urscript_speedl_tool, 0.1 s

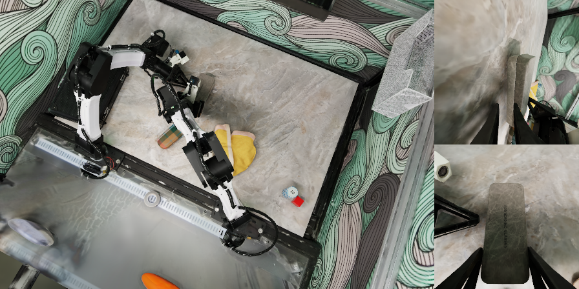R -94 973 430, 28 75 60, 91 -1 -41, 68. L -131 987 505, 78 54 -32, 50 -84 -20, 19. Camera 1010, 0 97 24, 100 0 0

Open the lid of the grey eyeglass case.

speedl(in_tool([0.005, -0.005, -0.009, -0.01, 0.03, -0.11]), a=5) # right
rq_move(119) # right
speedl(in_tool([0.003, 0.016, 0.033, 0.00, 0.00, 0.00]), a=5) # left
rq_move(204) # left
